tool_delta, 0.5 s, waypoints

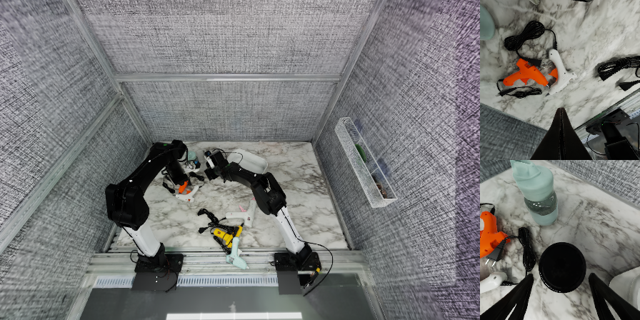R -159 816 589, -48 70 53, 74 0 67, 76. L -289 738 449, 0 100 -1, 59 -1 -81, 0. Camera 887, 0 78 63, 100 0 0

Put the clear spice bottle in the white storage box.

R543502496500510500499 L498502496500500501500
